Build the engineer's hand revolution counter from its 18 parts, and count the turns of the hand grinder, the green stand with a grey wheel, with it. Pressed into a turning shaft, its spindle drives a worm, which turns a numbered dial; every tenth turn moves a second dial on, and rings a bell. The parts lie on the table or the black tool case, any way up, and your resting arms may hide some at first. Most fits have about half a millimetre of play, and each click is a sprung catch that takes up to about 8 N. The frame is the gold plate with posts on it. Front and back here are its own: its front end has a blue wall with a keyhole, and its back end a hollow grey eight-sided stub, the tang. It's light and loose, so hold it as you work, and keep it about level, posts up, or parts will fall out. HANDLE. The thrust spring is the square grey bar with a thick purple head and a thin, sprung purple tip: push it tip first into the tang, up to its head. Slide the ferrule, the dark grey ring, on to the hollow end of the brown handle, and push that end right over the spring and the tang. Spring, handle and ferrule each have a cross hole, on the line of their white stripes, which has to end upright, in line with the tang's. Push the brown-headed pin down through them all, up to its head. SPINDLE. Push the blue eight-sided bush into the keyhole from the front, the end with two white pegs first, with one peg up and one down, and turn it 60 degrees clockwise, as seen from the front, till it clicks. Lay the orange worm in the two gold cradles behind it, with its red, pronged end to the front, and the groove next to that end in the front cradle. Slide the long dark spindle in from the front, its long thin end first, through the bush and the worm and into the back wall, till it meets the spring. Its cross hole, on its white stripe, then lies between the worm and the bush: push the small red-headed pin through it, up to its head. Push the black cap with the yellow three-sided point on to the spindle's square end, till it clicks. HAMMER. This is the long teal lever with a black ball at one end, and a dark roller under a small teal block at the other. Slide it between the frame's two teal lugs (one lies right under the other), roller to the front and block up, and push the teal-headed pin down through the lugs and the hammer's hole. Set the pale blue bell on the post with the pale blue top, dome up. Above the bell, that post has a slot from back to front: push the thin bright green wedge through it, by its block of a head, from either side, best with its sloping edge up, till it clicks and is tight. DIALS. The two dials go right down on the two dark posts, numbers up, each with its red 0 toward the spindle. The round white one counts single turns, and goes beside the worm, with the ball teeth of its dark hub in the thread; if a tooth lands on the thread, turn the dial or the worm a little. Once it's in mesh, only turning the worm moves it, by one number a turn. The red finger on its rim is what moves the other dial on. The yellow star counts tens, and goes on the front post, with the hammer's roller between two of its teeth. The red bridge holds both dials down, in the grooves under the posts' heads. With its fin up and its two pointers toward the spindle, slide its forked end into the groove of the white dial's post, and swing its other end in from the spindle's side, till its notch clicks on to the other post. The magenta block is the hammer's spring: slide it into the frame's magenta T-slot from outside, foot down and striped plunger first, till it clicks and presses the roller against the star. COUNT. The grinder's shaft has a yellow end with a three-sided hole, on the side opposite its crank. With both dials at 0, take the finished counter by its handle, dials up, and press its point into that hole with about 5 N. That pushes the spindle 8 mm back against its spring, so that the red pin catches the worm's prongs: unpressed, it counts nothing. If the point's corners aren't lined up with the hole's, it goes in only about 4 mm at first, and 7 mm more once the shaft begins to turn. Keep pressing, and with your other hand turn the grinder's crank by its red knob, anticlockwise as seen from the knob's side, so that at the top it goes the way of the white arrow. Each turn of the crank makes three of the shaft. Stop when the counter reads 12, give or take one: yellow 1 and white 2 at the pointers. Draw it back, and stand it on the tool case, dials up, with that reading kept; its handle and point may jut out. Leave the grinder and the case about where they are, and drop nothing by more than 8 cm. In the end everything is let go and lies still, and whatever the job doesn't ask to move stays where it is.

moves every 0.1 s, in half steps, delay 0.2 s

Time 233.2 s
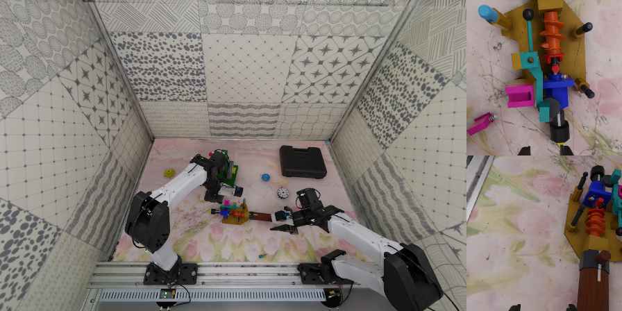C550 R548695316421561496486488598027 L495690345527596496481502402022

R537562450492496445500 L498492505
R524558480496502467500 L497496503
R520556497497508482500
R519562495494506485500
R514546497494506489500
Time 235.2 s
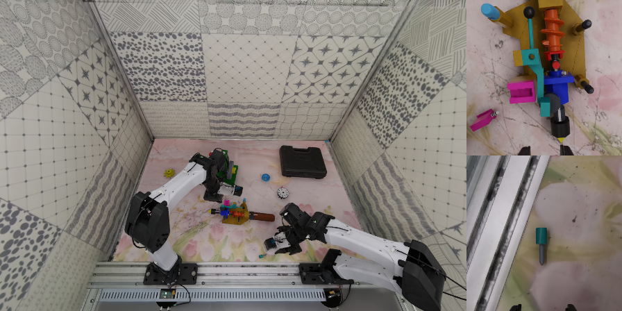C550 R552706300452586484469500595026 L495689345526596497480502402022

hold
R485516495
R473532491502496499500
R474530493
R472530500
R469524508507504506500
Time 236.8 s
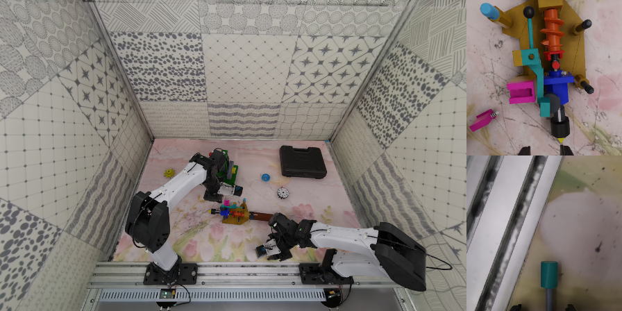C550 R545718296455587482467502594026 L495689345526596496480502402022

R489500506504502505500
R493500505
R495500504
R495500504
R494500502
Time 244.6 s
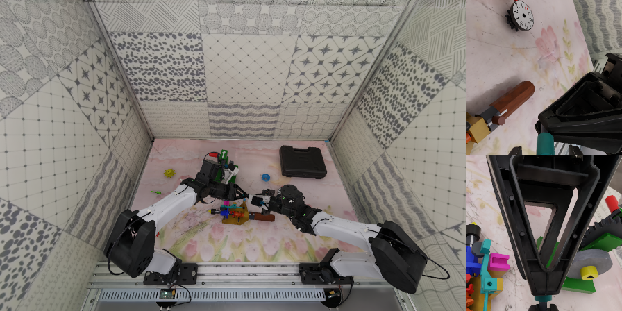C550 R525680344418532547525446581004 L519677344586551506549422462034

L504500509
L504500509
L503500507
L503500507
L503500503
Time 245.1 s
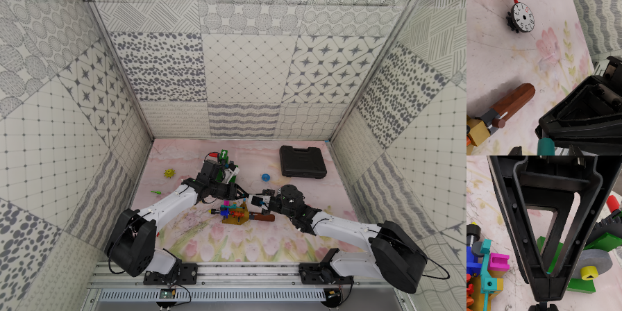C550 R525680344418532547525446581004 L520677344586551507549422462034

hold
hold
hold
L500500500500500500467
L500500500500500500467
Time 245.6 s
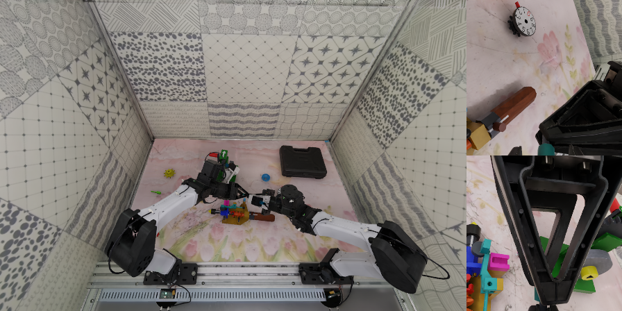C550 R525680344418532547525446581004 L520677345586551509550422462034

L500500500500500500487
L500500500499500498491
L500500500500500500491
L500500500500500500491
hold
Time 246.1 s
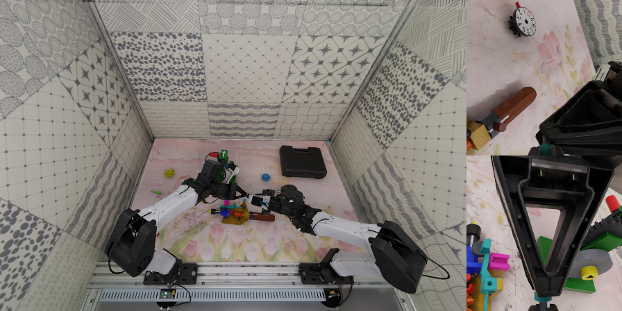C550 R525680344418533547525446581004 L520678345586551509550422462010

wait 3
R498498501500500500514 L477530496497500537491
R500498500500500500512 L454562492492498576491
R499498503500500500509 L448568492494502592491
R498498501 L445562491498508595491
R520496490499500498500 L446552488499514586491
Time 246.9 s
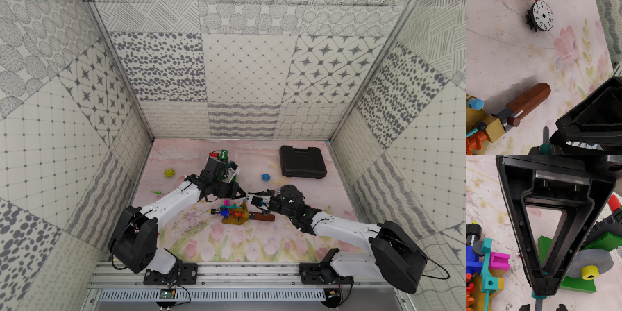C550 R525680344418533547524447581015 L519681346576564509563432463010

R541496478497500497500 L449542489500516579491
R557510463495506491500 L451534491500518568491
R561534453492510486500 L454528492500518562491
R550564451488512479500 L459520492499518554491
R543582456486516475500 L461516493500518549491
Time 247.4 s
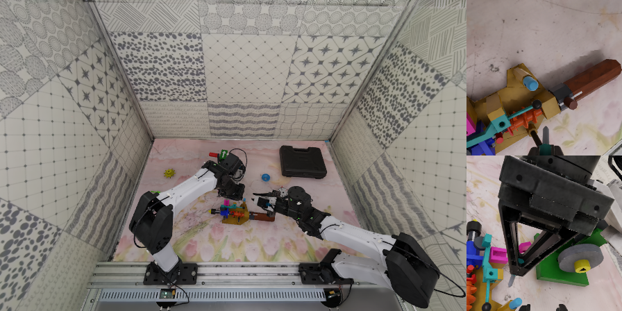C550 R531677341418531548526446580015 L515688346540591505583466456010

R531578463487514477500 L465512492499518543491
R527568470488514481500 L467510493500516539491
R524554478490514485500 L471506492498514535491
R519546478491512488500 L474504493499514530491
R516534485494510489500 L476504494500512528491
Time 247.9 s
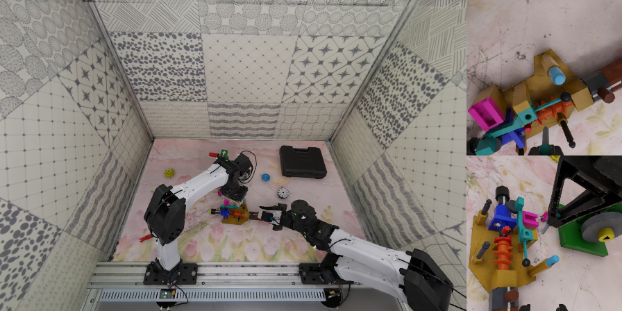C550 R538688332425543550524447581015 L512692347518598503584486447010

R513524495495508493500 L477504496499512526491
R510514503496508495500 L481510496500510522491
R507512502497506497500 L484514498499508520491
R504512500495504498500 L485520495498506516491
R504510500 L485522493496504512491
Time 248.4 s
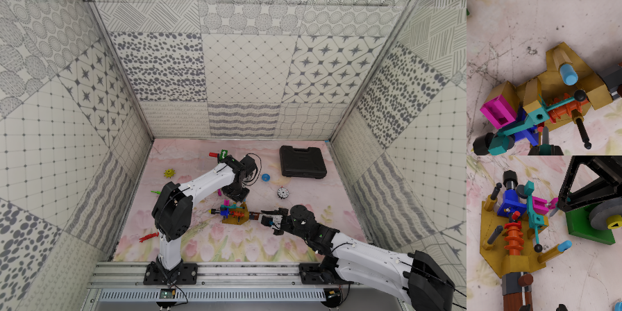C550 R539691329428546552524447581015 L511694347506600503581497442010

R504510499 L486516492497504510491
R502508499 L486510492497504508491
R502506499 L486508492497502508491
R500504500 L486506492497502508491
L486506490497502508491
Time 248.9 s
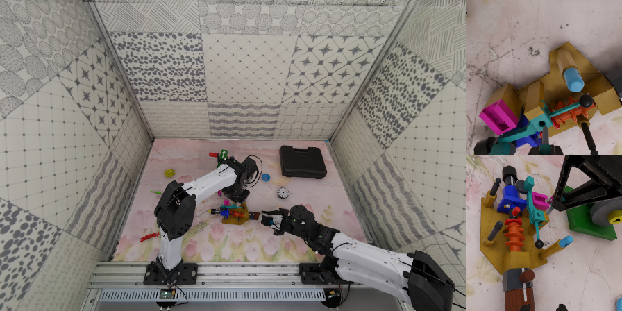C550 R540692329429547552525448582015 L511697347504600503580499440010

L486506490497502508491
L486506490497502508491
L488504492497502508491
L491502493
L494502496
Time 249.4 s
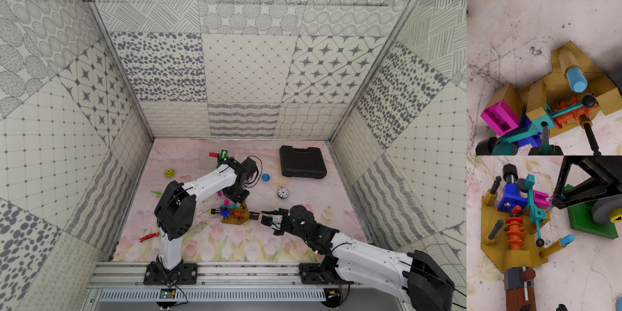C550 R540692329429548552525448582015 L510697347502600503580500440010

hold
hold
hold
hold
L503498501
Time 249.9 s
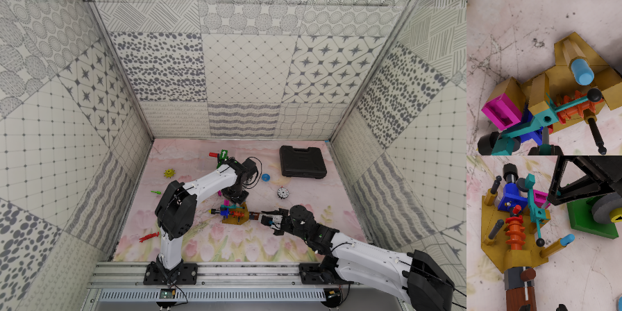C550 R540693329429548552525448582015 L509698346500600501580501439010

L503498501
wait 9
L503502501501500497491
L502506499
L502508499
L501512497
L499512496
L498510494
L499508496
L498508494
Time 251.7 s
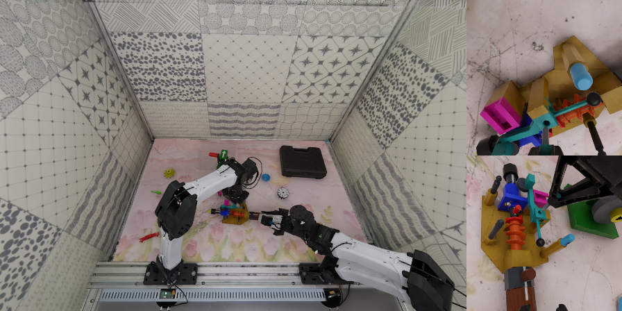C550 R540693329429548552525448582015 L509698347500600502580501439010

L498506494
L498506494
L499504496
hold
hold
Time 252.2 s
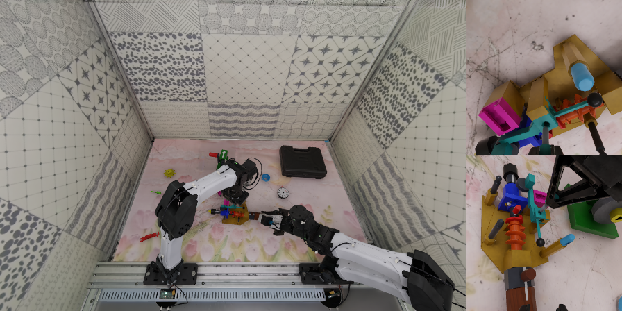C550 R540693329429548552525448582015 L509699346500600502579501439010

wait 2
L500502500502500499491
L500504500
L500504500
L500502500
L500502500
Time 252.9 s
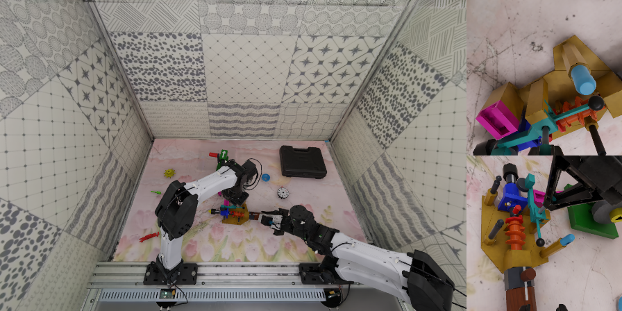C550 R540693329429548552525448582015 L509700346500600502579501439010

L500504500
L500508500
L500512500
L500514500
L500516500
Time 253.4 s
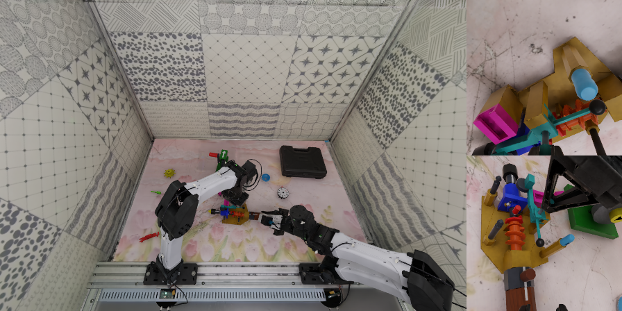C550 R540692329429548552525448582015 L509701346501600502579501439010

L500518500
L500520500
L500514500
L500510500
L500508500
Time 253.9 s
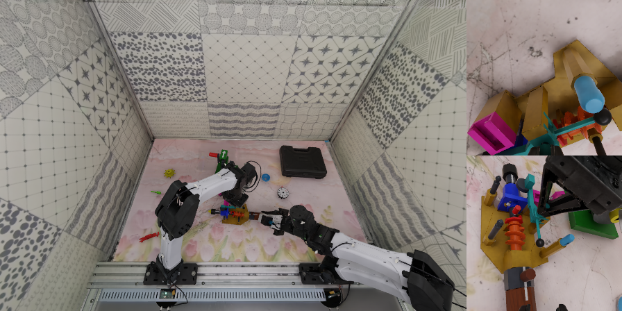C550 R540692329429548552525448582015 L509704346501600503579501439010

L500508500
L500508500
L500506500
L500506500
L500504500
L500504500
L500504500
L500504500
L500504500
L500504500
L500500500
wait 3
L500500500500500500515
L500500500500500500515
L500500500500500500512
L500492500
L501488502
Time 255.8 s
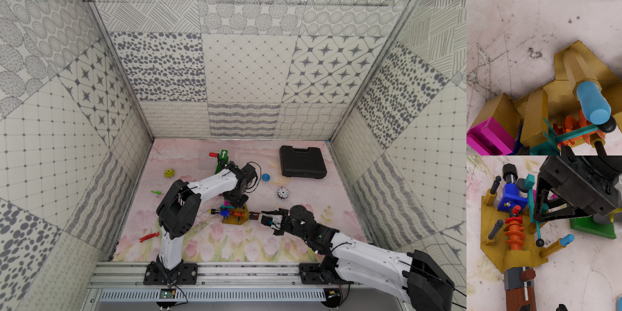C550 R540692329429548552525448582015 L509706346500600502579501439024

L501488502
L501490502
L501490502
R514514536475528503514 L497470497500500500500
R525528572450554504513 L493450492
R533530603437574509521 L487430494
R538526616433586510515 L480420499
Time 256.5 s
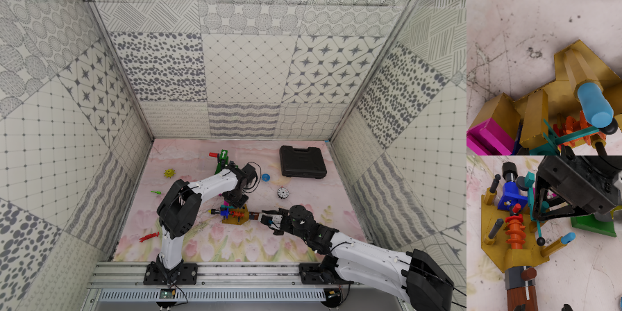C550 R540694331432550553529452583025 L509705346500600502579501439024

R541526608438590513522 L466430500
R542526606440592512514 L452444499500502500500
R545532603444596511517 L446460499
R549536601445598508511 L448466498
R547532591453592507506 L452472499
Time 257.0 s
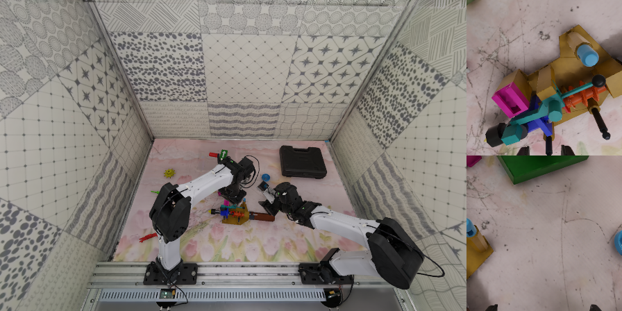C550 R545699354459570559571484569058 L506694346501600503579501439024

R547530583459586505500 L456476496498502501500
R543526563467572504500 L466486496
R538524550473562502500 L476492494
R537522535478552498500 L487498494
R533520530480544497500 L490500495
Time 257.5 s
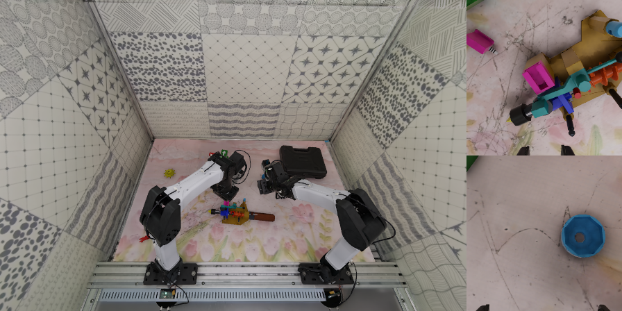C550 R548703374484581556596500528066 L499689347502600504580501439024

R530518529484540498500 L492500497
R529516532486536497500 L492500497
R524512519488526496500 L493498498
R522510507490518495500 L495498498
R522508496492512495500
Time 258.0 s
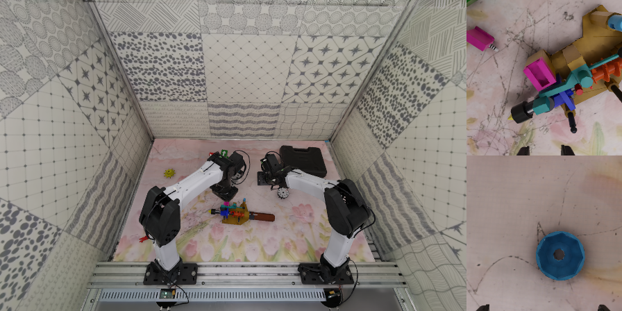C550 R550705382495585552600503505066 L498689346501600503579501439024

R519508495493510494500
R516506498496508495500
R516504498496506495500
R513504499496506495500
R511504500497504497500
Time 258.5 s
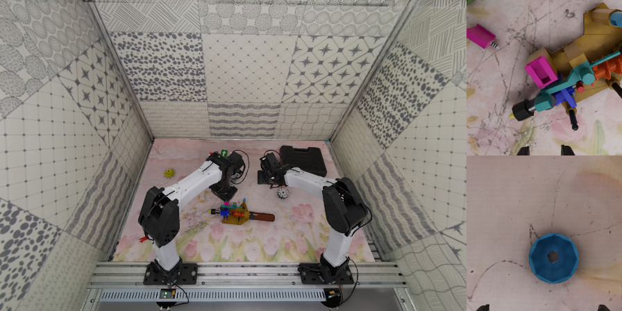C550 R551705383498586550600503500066 L497688346501600503579501439024

R506504500
R503502497
hold
hold
hold
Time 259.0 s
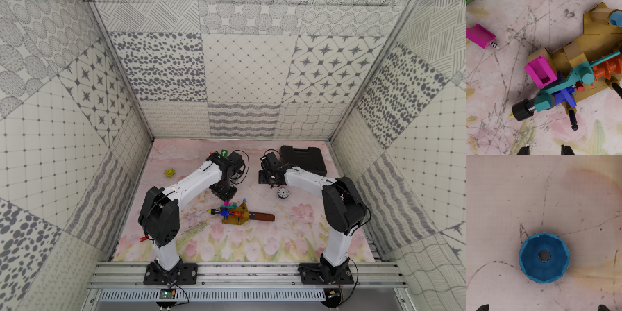C550 R553706383500587549600501498066 L497688346501600503579501439024

R501516515501492497500
R503530531501484497500
R503530531501484497500
R495530532502486499500
R484520532506486504500
R478518532507488506500
R482518531507490506500
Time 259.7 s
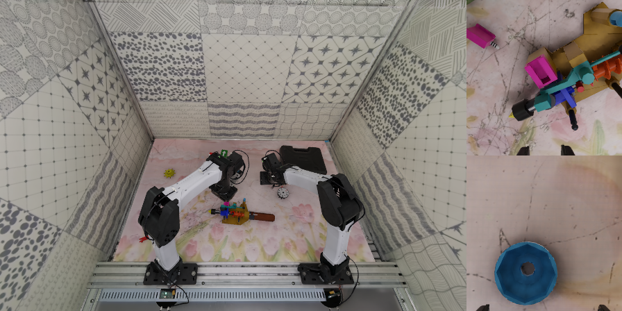C550 R556712386502588547600497501066 L497688346501600503579501439024

R483514528507492506500
R482508526507492506500
R483504523507492506500
R483504523505494507500
R484506521504494505500
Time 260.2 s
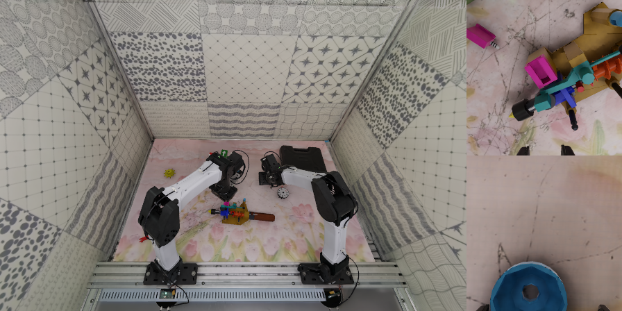C550 R555717389501588548600497503066 L497688346501600503579501439024

R484510521504494505500
R487506516504494505500
R488502513504494505500
R487496511504494505500
R486498509502494506500
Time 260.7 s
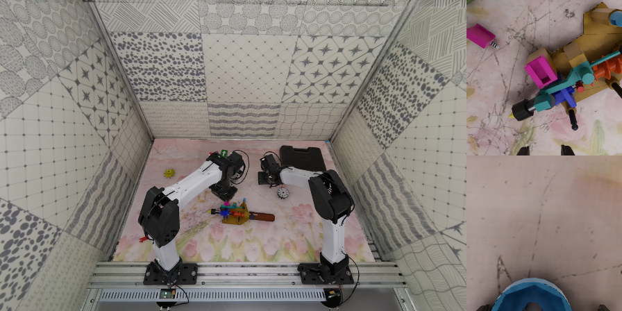C550 R555719390501588548600497504066 L497688346501600503579501439024

R488498509502494506500
R488498509502494506500
R490498508501496504500
R491498505
R494498502
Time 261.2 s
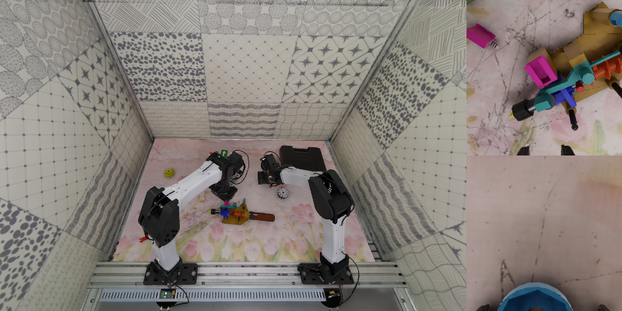C550 R554719391499587549600498505066 L497688346501600503579501439024

hold
hold
R499500498500500500460
R499500498500500500460
R499500498500500500460
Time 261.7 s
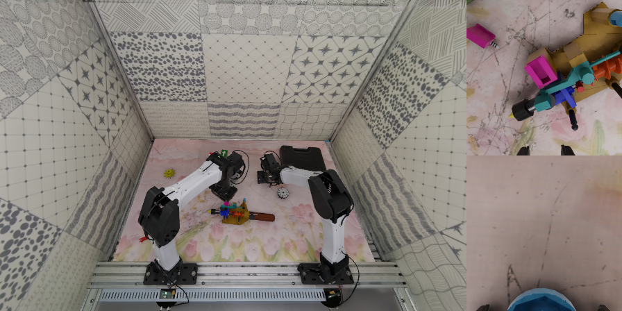C550 R553719392498587549600499506057 L497688346501600503579501439024

R499500498500500500460
R499500498500500500460
R499500498500500500460
hold
hold
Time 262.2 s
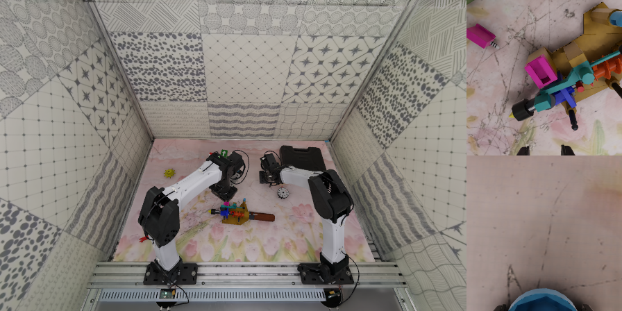C550 R553719392498587549600499506046 L497688346501600503579501439024

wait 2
R494474496498504507490 L521476516512492463508
R488448492498506516490 L543450529524484427508
R465410477501514547490 L549420539535480401512
R446370465504524578490 L557392549544482391509
R435344452504528599490 L562384551550492389513
R429340448501526609490 L562384551552500390509
R427348444491520611490 L557382549556510395514
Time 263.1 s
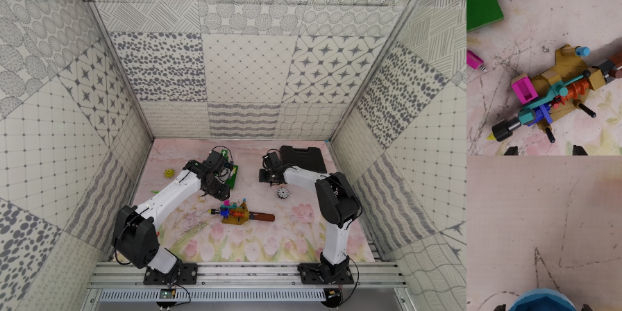C550 R549709388483585549598520499046 L499681347540590518581475447041

R429354442484516611490 L552368547563518397510
R427348438477506609490 L548366542568524408506
R428340433473500609490 L541368534570528420500
R429336433469490604490 L535380525568528436500
R433338431468484596490 L526390518563528446500
